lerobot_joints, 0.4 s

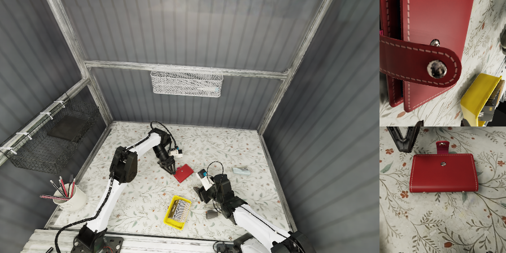R joints 26 66 20 8 -14 -11, 262 -128 79, 58 56 -59, 70 -72 0, 59. L joints -24 148 130 -93 43 23, 339 27 50, -54 -51 -67, -39 -55 74, 29. Camera -78 -69 843, 70 1 -71, 5 -100 3
{"right_j1.pos": 25.7, "right_j2.pos": 65.5, "right_j3.pos": 20.1, "right_j4.pos": 8.3, "right_j5.pos": -14.4, "right_j6.pos": -11.1, "right_grip.pos": 62, "left_j1.pos": -24.1, "left_j2.pos": 148.1, "left_j3.pos": 129.9, "left_j4.pos": -93.3, "left_j5.pos": 43.4, "left_j6.pos": 23.1, "left_grip.pos": 30}

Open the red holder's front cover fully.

{"right_j1.pos": 25.7, "right_j2.pos": 65.5, "right_j3.pos": 20.1, "right_j4.pos": 8.3, "right_j5.pos": -14.4, "right_j6.pos": -11.1, "right_grip.pos": 62, "left_j1.pos": -23.6, "left_j2.pos": 146.7, "left_j3.pos": 130.9, "left_j4.pos": -86.5, "left_j5.pos": 43.2, "left_j6.pos": 23.6, "left_grip.pos": 32}
